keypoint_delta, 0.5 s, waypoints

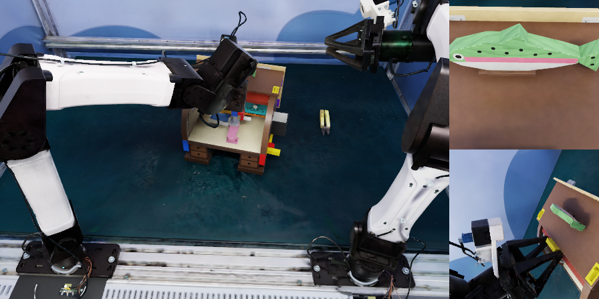R 219 358 612, -91 20 35, 34 86 39, 32. L 9 480 626, 18 54 82, 97 1 -22, 54. Camera 686, 0 74 68, 100 0 0

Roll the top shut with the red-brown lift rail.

R500499501498496496501504500 L502498505510499495502501501
